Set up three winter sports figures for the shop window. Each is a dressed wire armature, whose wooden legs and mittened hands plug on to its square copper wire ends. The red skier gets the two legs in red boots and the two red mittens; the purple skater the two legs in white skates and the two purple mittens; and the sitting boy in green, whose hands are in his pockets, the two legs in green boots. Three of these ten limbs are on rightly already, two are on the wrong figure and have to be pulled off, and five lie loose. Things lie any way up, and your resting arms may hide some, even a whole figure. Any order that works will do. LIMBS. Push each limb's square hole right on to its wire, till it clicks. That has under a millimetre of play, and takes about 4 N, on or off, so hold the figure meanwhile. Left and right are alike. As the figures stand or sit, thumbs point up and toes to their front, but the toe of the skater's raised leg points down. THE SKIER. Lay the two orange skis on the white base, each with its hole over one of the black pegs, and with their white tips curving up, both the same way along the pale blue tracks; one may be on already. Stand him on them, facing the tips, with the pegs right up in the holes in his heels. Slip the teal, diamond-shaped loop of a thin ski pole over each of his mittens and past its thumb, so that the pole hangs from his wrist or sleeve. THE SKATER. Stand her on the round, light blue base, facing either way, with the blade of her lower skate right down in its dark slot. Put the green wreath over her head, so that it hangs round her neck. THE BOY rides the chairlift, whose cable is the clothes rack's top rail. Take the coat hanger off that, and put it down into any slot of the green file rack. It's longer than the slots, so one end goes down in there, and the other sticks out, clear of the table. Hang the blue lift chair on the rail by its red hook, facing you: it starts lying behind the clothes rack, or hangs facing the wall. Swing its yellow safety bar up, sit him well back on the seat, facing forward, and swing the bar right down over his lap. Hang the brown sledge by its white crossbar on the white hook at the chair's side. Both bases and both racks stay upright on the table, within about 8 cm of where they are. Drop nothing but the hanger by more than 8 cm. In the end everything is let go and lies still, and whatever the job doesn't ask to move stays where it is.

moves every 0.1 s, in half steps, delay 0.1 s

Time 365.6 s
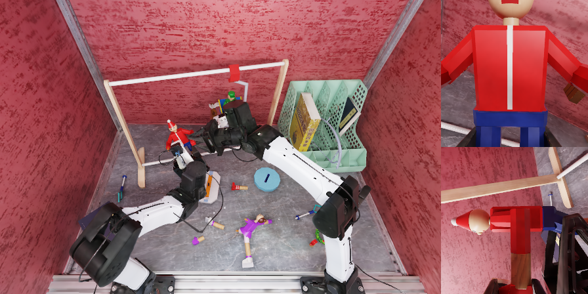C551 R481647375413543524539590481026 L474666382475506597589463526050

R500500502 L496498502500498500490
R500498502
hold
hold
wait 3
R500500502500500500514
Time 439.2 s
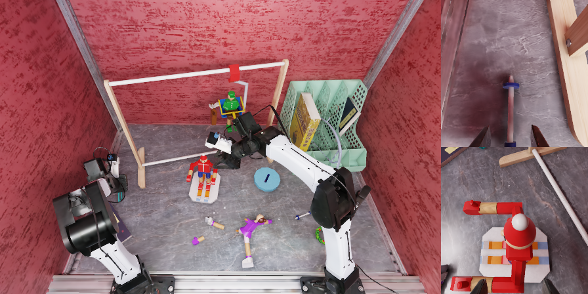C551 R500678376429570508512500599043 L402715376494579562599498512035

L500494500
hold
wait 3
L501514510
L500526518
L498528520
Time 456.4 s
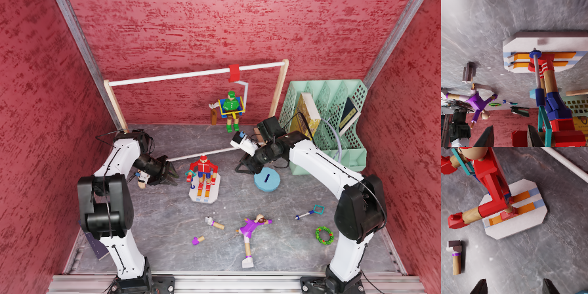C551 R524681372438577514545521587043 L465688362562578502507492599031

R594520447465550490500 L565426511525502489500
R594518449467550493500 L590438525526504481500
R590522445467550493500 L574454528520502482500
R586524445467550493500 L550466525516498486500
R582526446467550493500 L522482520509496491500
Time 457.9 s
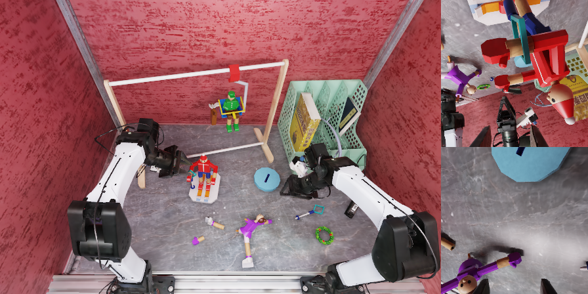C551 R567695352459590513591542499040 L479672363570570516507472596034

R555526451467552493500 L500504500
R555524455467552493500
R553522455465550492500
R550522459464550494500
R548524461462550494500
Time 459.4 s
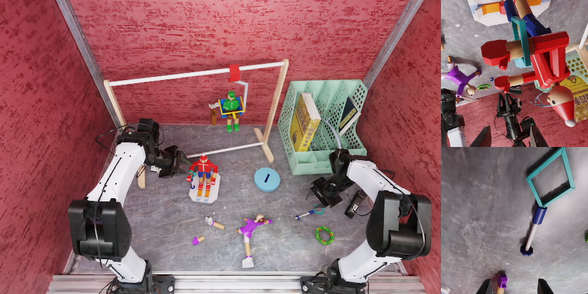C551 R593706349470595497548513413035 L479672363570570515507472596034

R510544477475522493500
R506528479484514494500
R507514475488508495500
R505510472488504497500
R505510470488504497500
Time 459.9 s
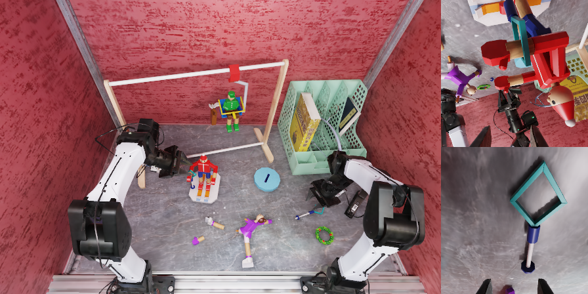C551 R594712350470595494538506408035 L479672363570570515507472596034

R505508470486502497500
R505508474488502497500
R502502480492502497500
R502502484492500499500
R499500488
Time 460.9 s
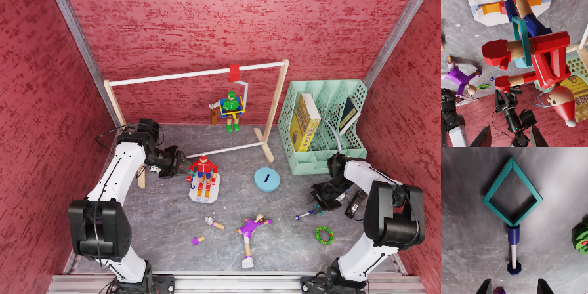C551 R594713346472595488537500407035 L479672363570570515507472596034

hold
R500498504
R500498504
R500500504
R500498504
R496516502
R492532501502500500500
R492536499
R490540497
R490536501504502500500
R488534503
R488528503
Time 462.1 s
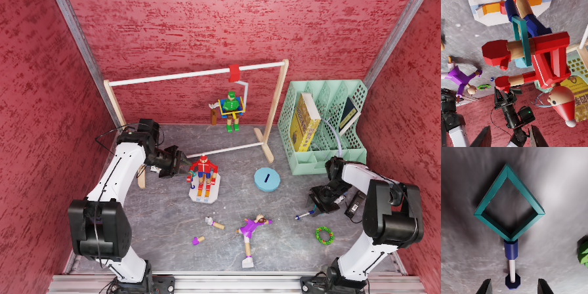C551 R594718345472595488537500407035 L479672363570570515507472596034

R488526503
R488526503
R486528499
R486528499
R486522499
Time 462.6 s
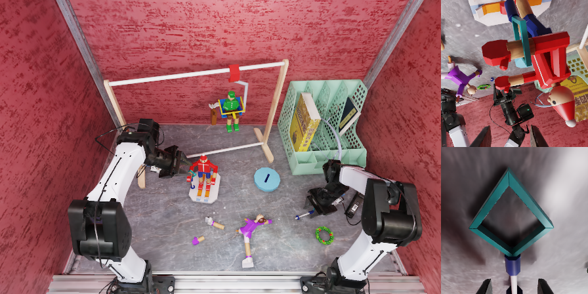C551 R593721345472595489536500407035 L479672363570570515507472596034

R490516501
R490512499
R490512497
R490512497
R490510497
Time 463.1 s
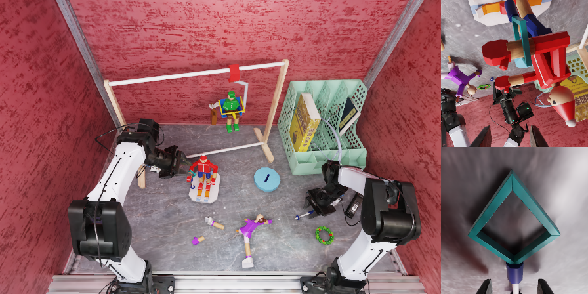C551 R593722345472596490536501407035 L479672363570570515507472596034

R492508497
R496504500
hold
hold
hold
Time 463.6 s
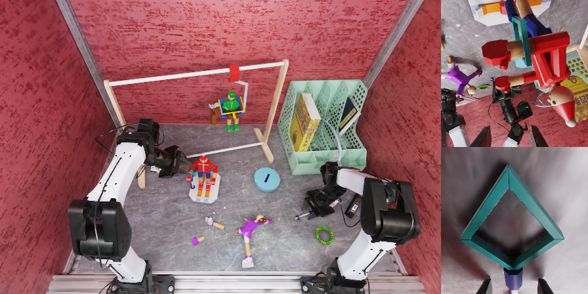C551 R592724345472596490536501407035 L479672363570570515507472596034

hold
hold
R500500498500500500464
R500500498500500500464
R500500498500500500485
hold
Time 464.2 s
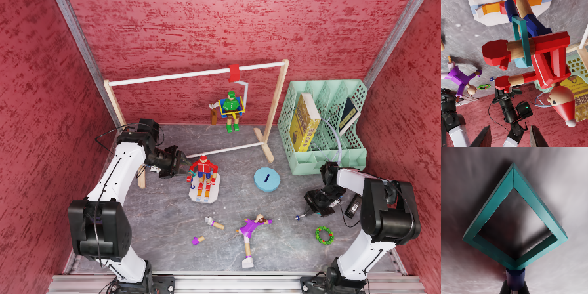C551 R592724345472595490536501407004 L479672363570570515507472596034

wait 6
R500472500
R500446500
R493408511507496493496
R487378527518494486496
R472370537529488477496
R466380535533488471496
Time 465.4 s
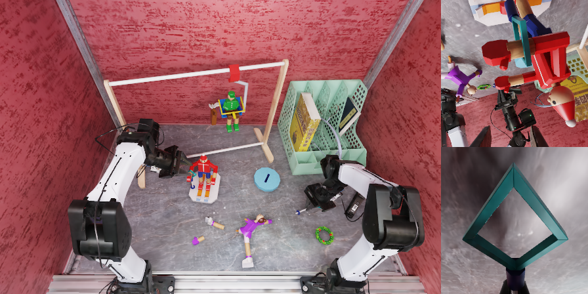C551 R590712348474596495539505408004 L479672363570570515507472596034

R459394528534488467496
R457400528536490463496
R451402529540490464496
R447400529544490464496
R441404526548492467496
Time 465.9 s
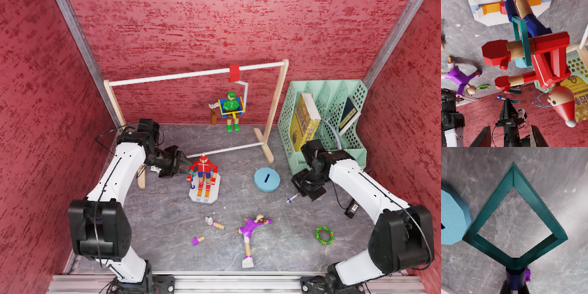C551 R576694353490599514555517418004 L479672363570570515507472596034

R437406526550492467496
R437416524549494469496
R441424526547496471496
R457436528543500476496
R453446527541498476496
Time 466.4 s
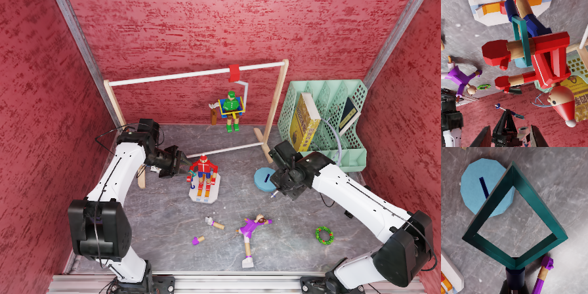C551 R558682353502593536569524432004 L479672363570570515507472596034

R445458527541496476496
R443466524537496476496
R437468526540496478496
R433468529542496478496
R433470527542496482496
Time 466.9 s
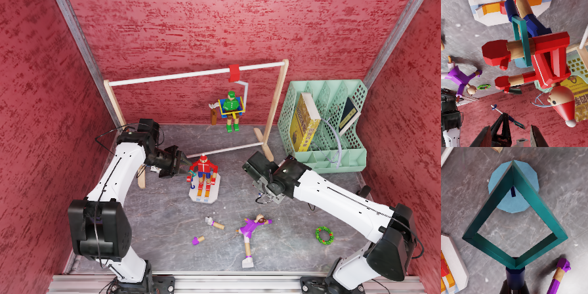C551 R545680352511586551579523443004 L479672363570570515507472596034

R427476525542494482496
R427478525544494482496
R427478523544494482496
R424484518544492482496
R424488516546492483496
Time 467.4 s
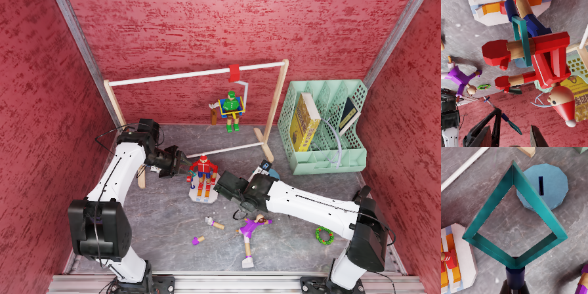C551 R530683351516574565588519456004 L479672363570570515507472596034

R426488516544492484496
R426496515544492484496
R424498512544492484496
R427498511544490484496
R427506507544490484496
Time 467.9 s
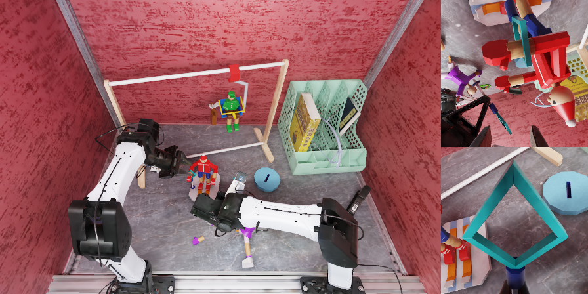C551 R516690349517560578594514468004 L479672363570570515507472596034

R429510507544488484496
R431510507544490484496
R434516511542490482496
R442516516540492484496
R450512519538492486496
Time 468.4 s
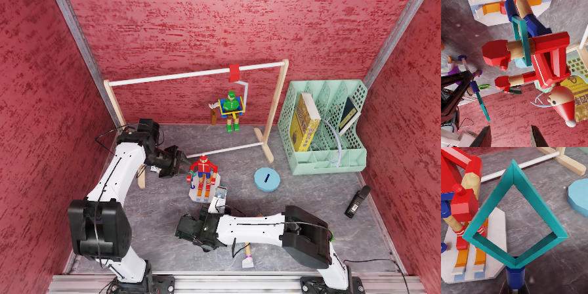C551 R504700347516544589598506479004 L479672363570570515507472596034

R458504518535494490496
R466490515529496493496
R480484522525498495496
R487482529521500496496
R493484531519502496496
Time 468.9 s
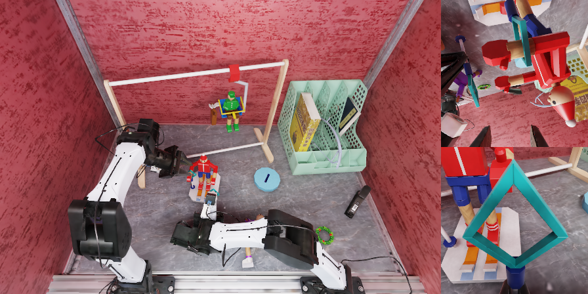C551 R498705348513533593599502485004 L479672363570570515507472596034

R497488532517504496496
R502490534515504495496
R506494535515506493496
R507494533515504493496
R503490530515504495496
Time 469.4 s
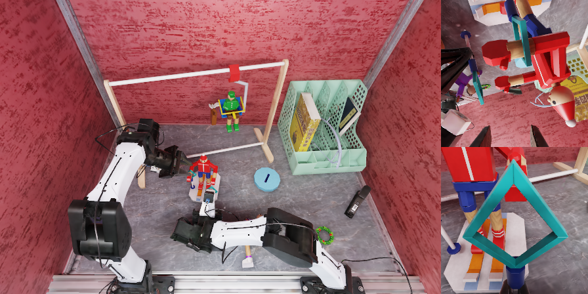C551 R497705352512531594599501487004 L479672363570570515507472596034

R504490522512506497496
R504486519512506497496
R504486517512506499496
R502486516512506499496
R505486515510506499496
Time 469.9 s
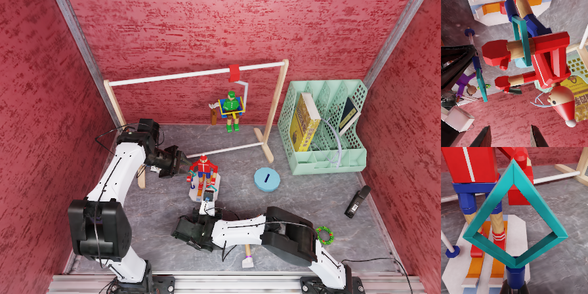C551 R497705353512529595599501488004 L479672363570570515507472596034

R507490513508506497496
R503490508506504499496
R500490504
R496492502
R494494501
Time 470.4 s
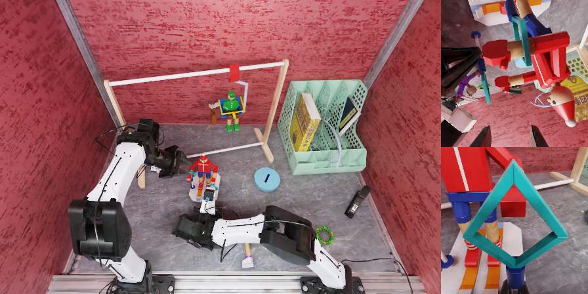C551 R498705355515525596599499485004 L479672363570570515507472596034

R496496500
hold
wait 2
R501502506
R503502514
R504502519
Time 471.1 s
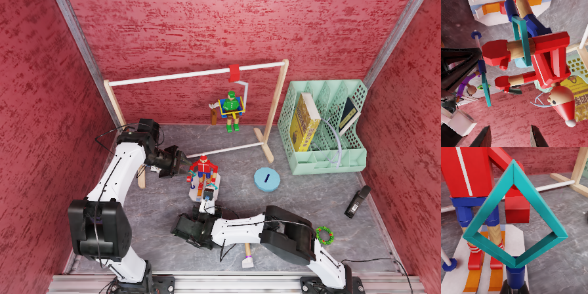C551 R498704355514525596599501485004 L479672363570570515507472596034

R506502521
R505506515
R505508513
R505508513
R505508513
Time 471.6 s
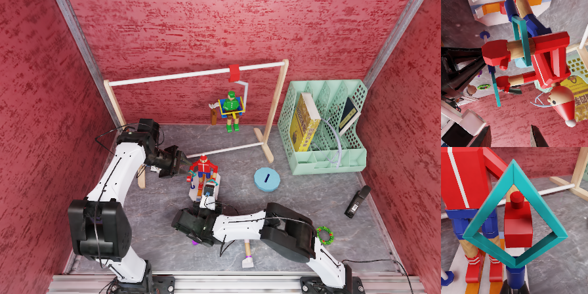C551 R498703359516523596599501484004 L479672363570570515507472596034

R503508508
R500508502
R500508498496496502496
R500510498494496501496
R498508498496496502496
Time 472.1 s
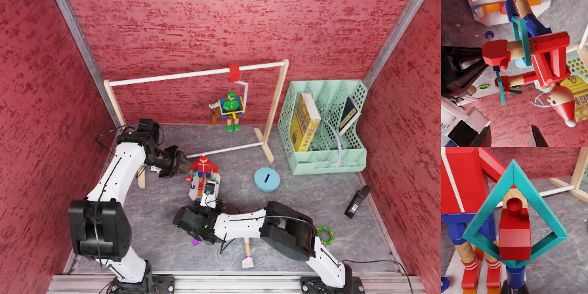C551 R499703361516523596599500484004 L479672363570570515507472596034

hold
hold
R500494500
R500494500
R500492500
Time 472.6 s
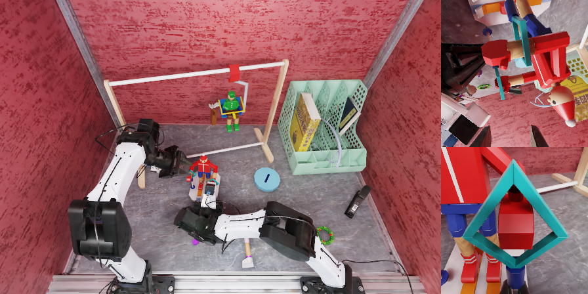C551 R499705360514525596599500485004 L479672363570570515507472596034

R500490500
R500490500
R500490500
R499490494
R497490490
R497492488
R500492484500502500496
R498492480
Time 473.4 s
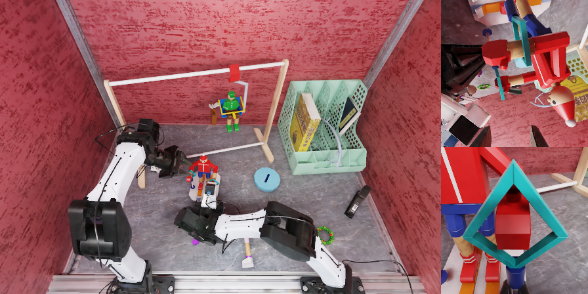C551 R499705360515526596599500485004 L479672363570570515507472596034

R494490479
R492486483
R493486489
R495486493
R495486493
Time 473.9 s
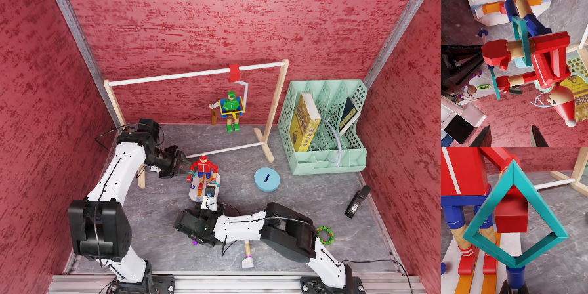C551 R499706358515527595599498485004 L479672363570570515507472596034

R493484493
R493486493
R496488496
R500492498
R504496500
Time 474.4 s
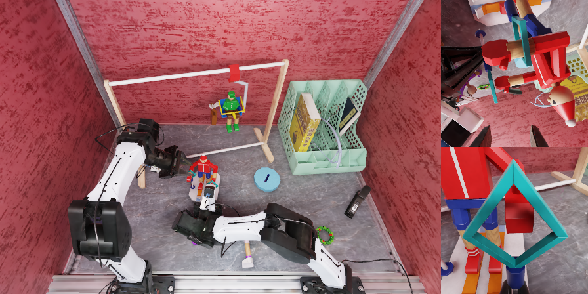C551 R498704357514526595599500485004 L479672363570570515507472596034

R502498502
hold
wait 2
R499500508
R501500512
R501500512
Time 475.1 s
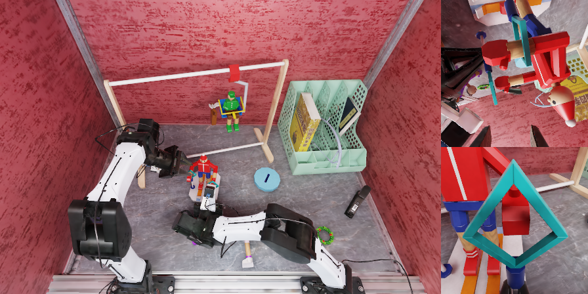C551 R499704357515525596599500484004 L479672363570570515507472596034

R498500516
R502502520
R502502520
R502504516
R503506510
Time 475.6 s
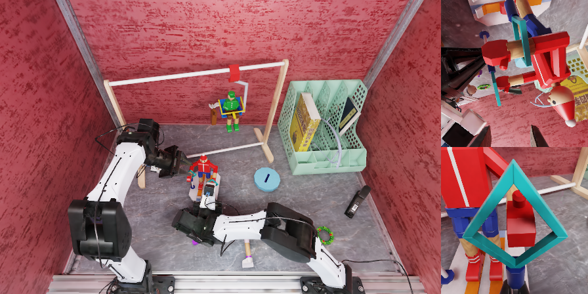C551 R498703359515524596599501484004 L479672363570570515507472596034

R501506506
R501506506
R503508506
R504508504
R502508502
